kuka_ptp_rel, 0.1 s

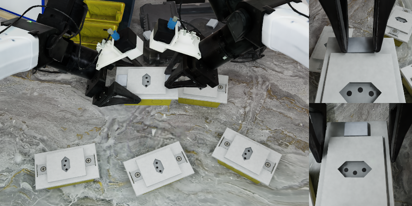R joints 26 102 83 -50 -40 -54, 318 -36 166, -3 70 -71, 100 -3 -7, 26. L joints -21 101 70 -30 53 56, 319 35 150, -3 -85 -53, -100 3 0, 77. Camera -110 3 746, 54 -1 -84, -1 -100 1

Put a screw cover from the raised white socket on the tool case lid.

R: PTP_REL {A1 0.13, A2 0.05, A3 0.17, A4 -0.25, A5 0.06, A6 0.01}
R: GRIP(0.0)
L: PTP_REL {A1 -0.01, A2 -0.13, A3 -0.24, A4 0.30, A5 0.07, A6 -0.11}
L: GRIP(36.3)
